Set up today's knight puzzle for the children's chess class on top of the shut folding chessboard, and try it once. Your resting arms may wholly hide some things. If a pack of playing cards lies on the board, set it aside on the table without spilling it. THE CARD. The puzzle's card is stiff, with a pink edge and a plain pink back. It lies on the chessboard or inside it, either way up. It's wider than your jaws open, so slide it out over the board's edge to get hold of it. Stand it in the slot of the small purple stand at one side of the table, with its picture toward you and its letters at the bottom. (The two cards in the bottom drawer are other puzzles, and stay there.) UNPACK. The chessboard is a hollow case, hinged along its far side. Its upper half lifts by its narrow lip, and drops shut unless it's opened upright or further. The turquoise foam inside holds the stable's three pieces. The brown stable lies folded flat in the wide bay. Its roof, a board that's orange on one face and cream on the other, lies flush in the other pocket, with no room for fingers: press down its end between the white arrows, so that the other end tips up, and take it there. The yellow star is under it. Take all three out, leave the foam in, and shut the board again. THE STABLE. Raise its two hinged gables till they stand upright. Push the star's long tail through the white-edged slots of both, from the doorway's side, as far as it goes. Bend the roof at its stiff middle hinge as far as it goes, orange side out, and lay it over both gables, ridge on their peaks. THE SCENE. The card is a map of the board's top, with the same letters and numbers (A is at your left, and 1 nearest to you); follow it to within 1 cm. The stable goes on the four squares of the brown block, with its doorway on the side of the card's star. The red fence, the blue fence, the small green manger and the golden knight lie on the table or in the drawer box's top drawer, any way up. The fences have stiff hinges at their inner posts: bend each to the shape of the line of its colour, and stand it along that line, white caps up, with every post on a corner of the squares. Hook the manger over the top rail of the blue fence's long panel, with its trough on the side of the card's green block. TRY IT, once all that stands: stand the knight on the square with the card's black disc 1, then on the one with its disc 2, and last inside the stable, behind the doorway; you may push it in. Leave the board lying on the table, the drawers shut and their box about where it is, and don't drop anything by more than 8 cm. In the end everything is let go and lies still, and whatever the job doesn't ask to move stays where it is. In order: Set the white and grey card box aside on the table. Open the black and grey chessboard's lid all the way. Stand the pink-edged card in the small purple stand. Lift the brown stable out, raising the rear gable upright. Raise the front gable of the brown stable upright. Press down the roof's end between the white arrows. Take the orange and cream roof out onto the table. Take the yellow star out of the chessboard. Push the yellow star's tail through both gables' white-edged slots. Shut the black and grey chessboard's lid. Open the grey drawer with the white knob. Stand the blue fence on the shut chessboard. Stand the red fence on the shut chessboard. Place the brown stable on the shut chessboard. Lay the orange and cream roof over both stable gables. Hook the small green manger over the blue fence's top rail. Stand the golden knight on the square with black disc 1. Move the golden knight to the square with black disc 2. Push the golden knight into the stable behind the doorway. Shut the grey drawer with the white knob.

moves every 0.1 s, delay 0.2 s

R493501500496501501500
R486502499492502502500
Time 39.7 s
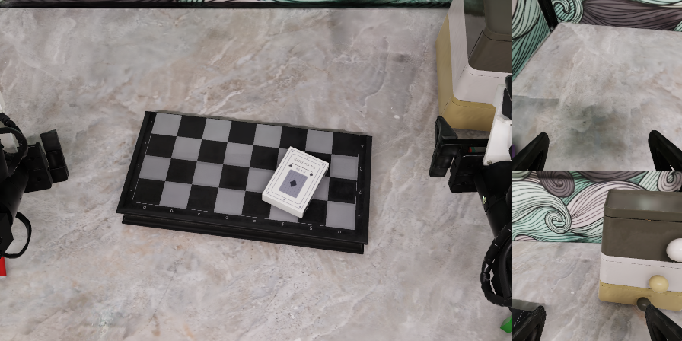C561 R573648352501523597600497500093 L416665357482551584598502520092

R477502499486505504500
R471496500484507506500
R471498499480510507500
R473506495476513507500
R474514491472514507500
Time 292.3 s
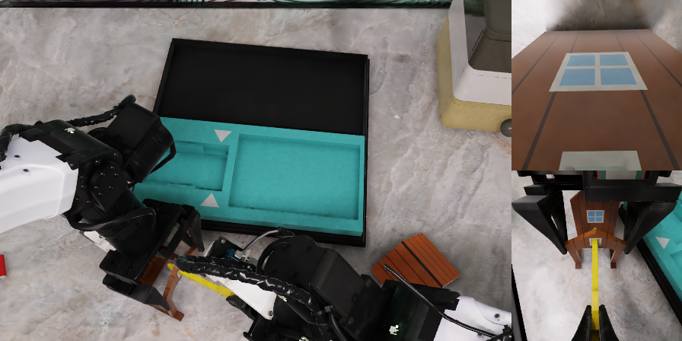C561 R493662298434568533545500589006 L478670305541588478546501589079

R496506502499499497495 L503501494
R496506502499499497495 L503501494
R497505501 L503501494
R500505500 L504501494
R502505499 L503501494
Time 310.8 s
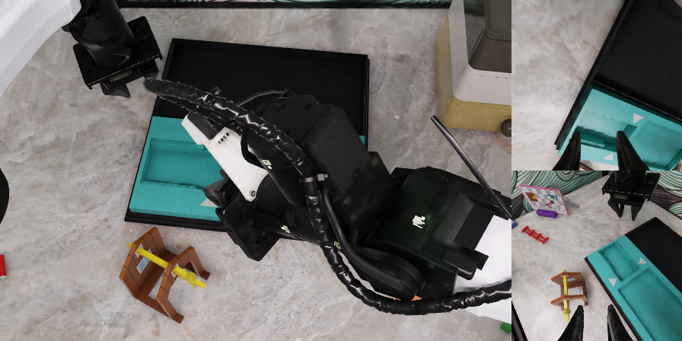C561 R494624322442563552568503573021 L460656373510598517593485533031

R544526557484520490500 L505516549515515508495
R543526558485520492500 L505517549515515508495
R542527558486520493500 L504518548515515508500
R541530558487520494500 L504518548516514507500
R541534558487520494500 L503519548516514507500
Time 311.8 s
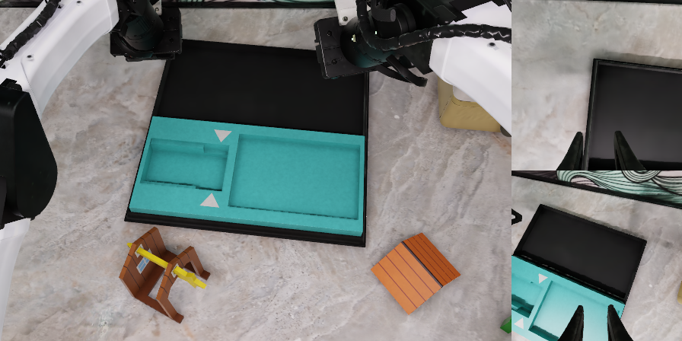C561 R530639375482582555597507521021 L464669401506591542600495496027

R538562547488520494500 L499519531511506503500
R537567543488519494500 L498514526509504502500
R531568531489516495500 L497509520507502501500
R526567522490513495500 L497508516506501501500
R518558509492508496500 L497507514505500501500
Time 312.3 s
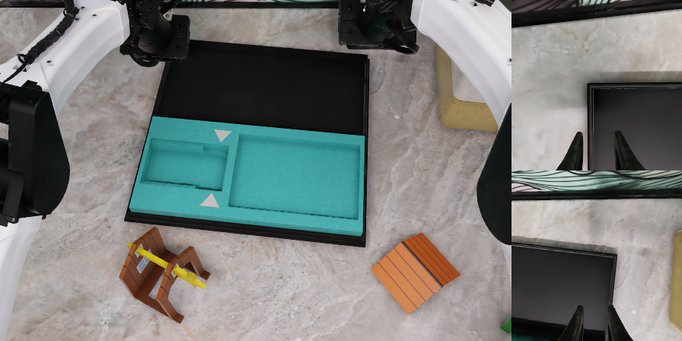C561 R543658397498587550600505496021 L465675407507587548599499487027

R512548505494505496500 L497507513504500500500
R508535502496503497500 L496508511503500500500
R506531502497503497500 L496509511503500500500
R506529499496502497500 L497507510
R506528497495502497500 L499504507
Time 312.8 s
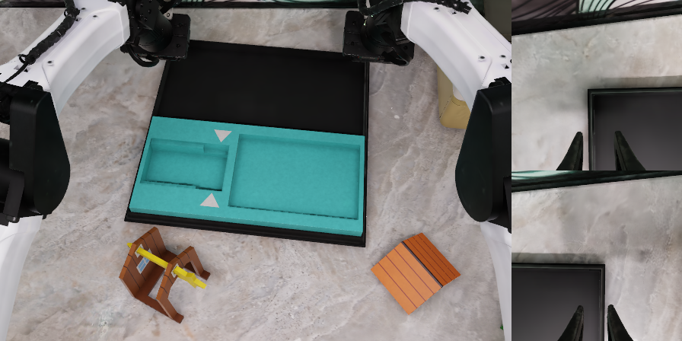C561 R547669401502588547599503490021 L465676409507586550599500487027

R506526495495501497500 L501498505
R506525495495501497500 L502495503
R506525495495501497500 L501495502
R506525494494501497500 L501498500
R506523494495501497500
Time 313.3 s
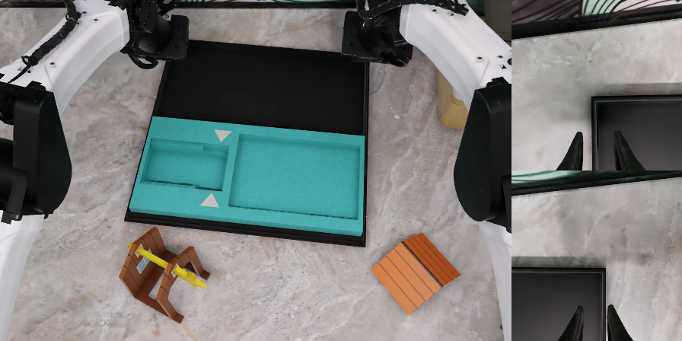C561 R547670401502588548599503489021 L465677411507585552599500487027

R505518495495501498500
R503508497
hold
R500494501
R499491502
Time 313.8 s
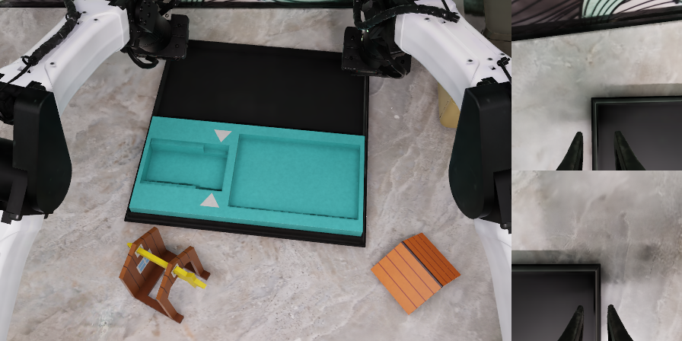C561 R549678399505591542599500488021 L465677411507585552599500487027

R499493502
R499495501
R499496500
R499497500
R499497500
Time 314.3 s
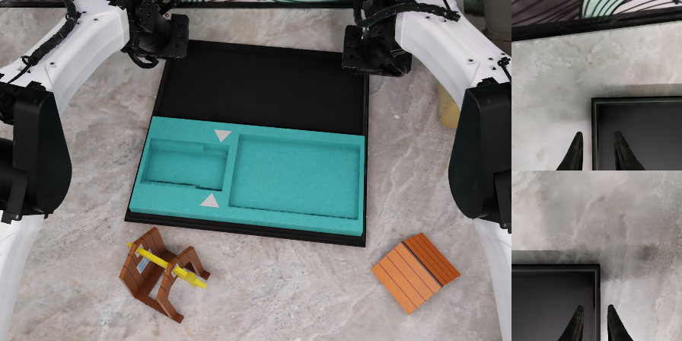C561 R549677400505590542599500488021 L465677411507585552599500487027

R499497500
R499497500
R499497501
R499503501 L500505500
R499509501 L500511500
R499513501 L500515500
R499517501 L500519500
R499517500 L500517500
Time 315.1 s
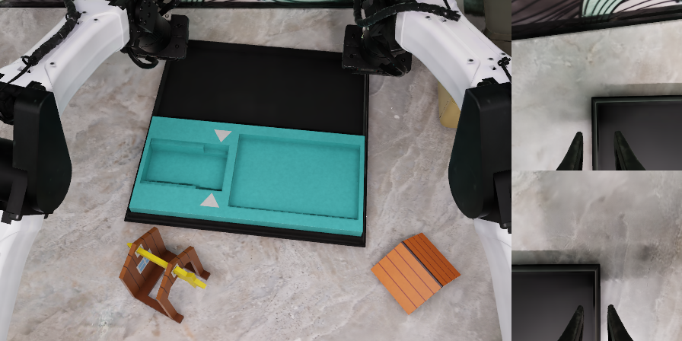C561 R548677400505590543599500488021 L465678411507585552599500487027

R500516500 L500514500
R500514500 L500513500
R500515498 L500513499
R500514498 L500512499
R500514498 L500511499
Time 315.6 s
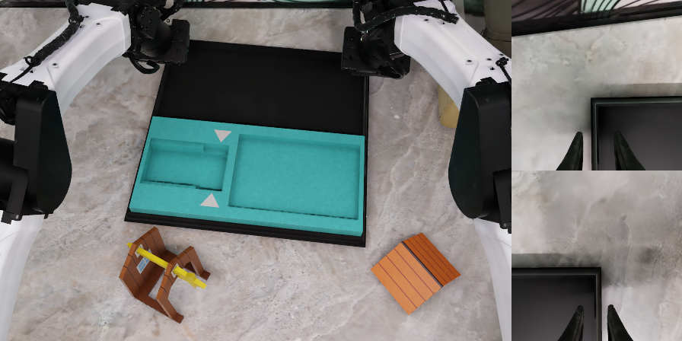C561 R548678400505590544599501488021 L465680411507585552599500487027

R500512498 L500511499
R500512498 L500511498
R500512498 L500509498
R500509499 L500507499
R500507500 L500504500
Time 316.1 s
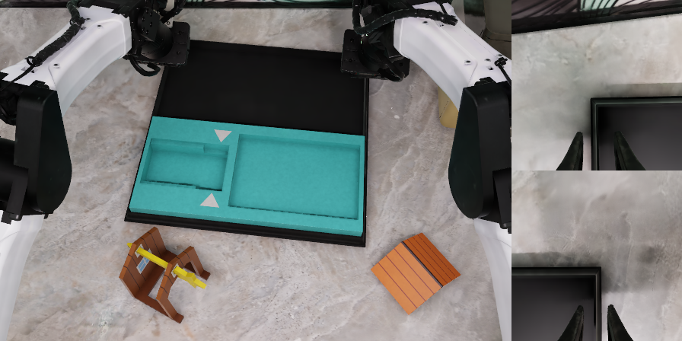C561 R548680400505590543599501488021 L465681411507585552599500487027

R500506499 L499502500
R500504498
R500502499
hold
hold
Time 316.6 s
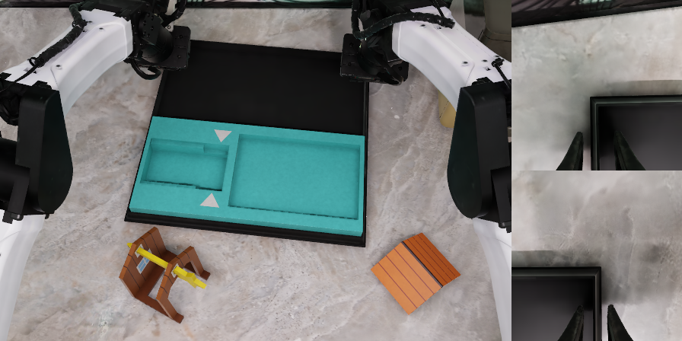C561 R549682400505590543599500488021 L465683411507585552599500487027

hold
hold
hold
R499498500
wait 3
R500498500501500500479 L500499500500499500473
R500498500501500500479 L500499500500499500473
R500498500501500500492 L500499500500500500490
hold
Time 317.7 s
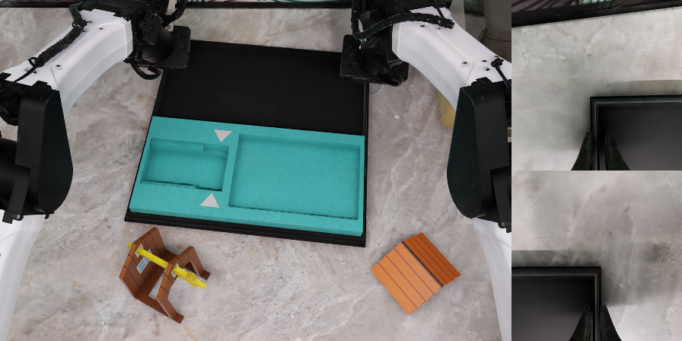C561 R548682400505590543599501487003 L465683411507585552599500487003

hold
hold
hold
hold
hold
hold
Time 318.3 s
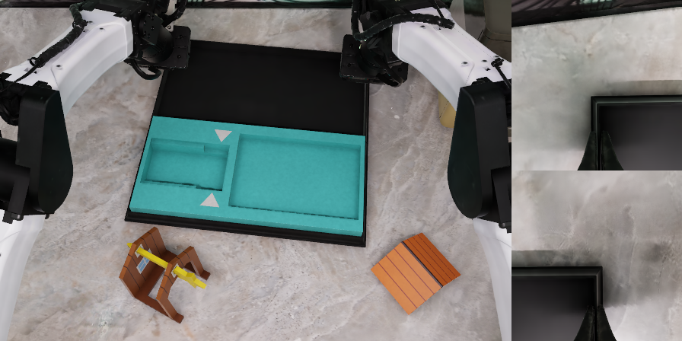C561 R548682400505590543599501487003 L465683411507585552599500487003

hold
R501496500 L500496500
R501493500 L501492500
R499485500505499499498 L501485500506500500498
R498478499510499498498 L502477499511500499498
R499469499517499498498 L502469498518500498498
R499462502522499497498 L503461500523500497498
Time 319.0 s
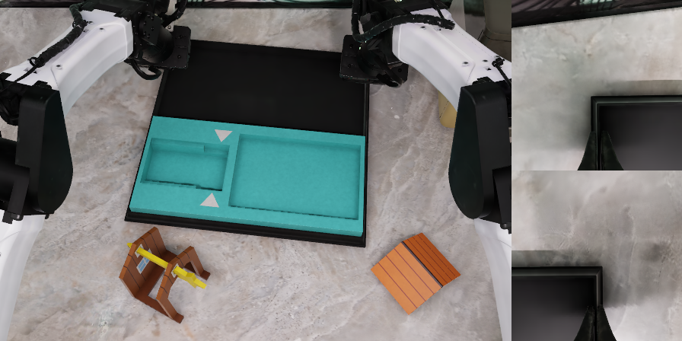C561 R548681399505589546599501487003 L465682410507584554599500487003

R499456506527499497498 L502455504528500497498
R498451510530499497498 L501451507531500497498
R498450510532499496498 L501449507532500496498
R497450509532499496498 L500449505532500496498
R497451507532499496498 L499450502532500496498
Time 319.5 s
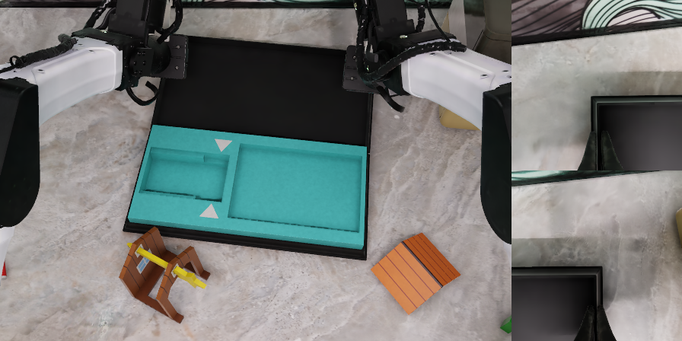C561 R549674394508576565599501487003 L465674406510569572599500487003

R496452505532498496498 L499451499533499496498
R496454503532498496498 L498453497533499496498
R496456500532498496498 L498455494533499496498
R495459498531499496498 L498458492533499496498
R495461496531498496498 L497460489533499496498
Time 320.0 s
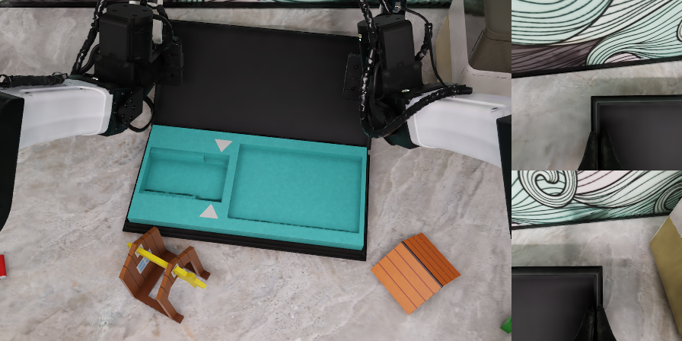C561 R548663391511551585599501486003 L465664403513543589599500486003

R494464493531498496498 L496463485533499496498
R494467490531498496498 L496466482532499496498
R494472492525498497498 L496472484527499497498
R495478495520498497498 L497477488522499498498
R495483499515498498498 L497483492516499498498
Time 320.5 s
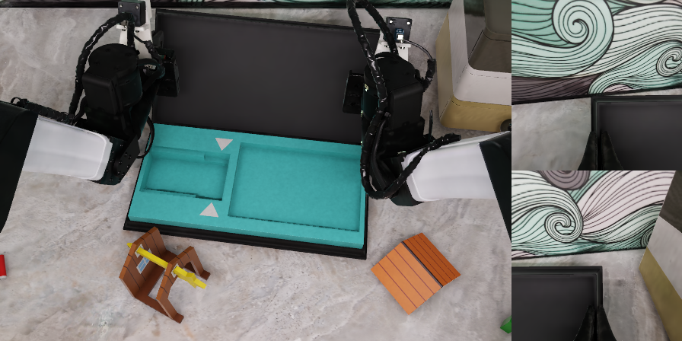C561 R548655385513520597599500486003 L464655398514512598599500486003

R495486501511498498498 L497486493513499499498
R494489503508498499498 L497489494510499499514
R494490504506498499498 L497490496508499499512
R495491504505498499498 L497491496506499499509
R495491504505498499498 L497495496504499499500
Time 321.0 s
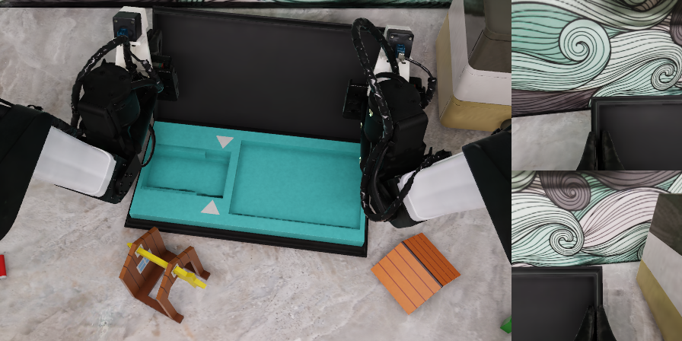C561 R548653383513511598599500486003 L464652396514501599599500486014

R495491504505498499498 L497498496
R495492504504498499498 L497500497
R495493504503498499498 L498501498496499501500
R496493503503499499498 L499502500491500501500
R496494503 L500502500483500502500
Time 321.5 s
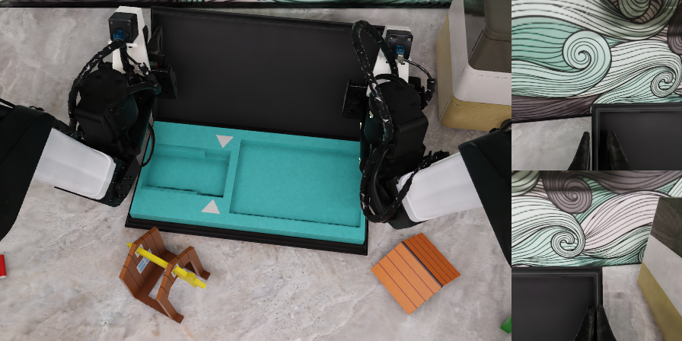C561 R547652384513509599599500487003 L464650396514497599599500486014

R497494503 L500496500479500502500
R497494503 L500489501476500501500
R498495502 L500490502474500501500
R499495501 L499494502472500501500
R499496500 L498499498470499501500
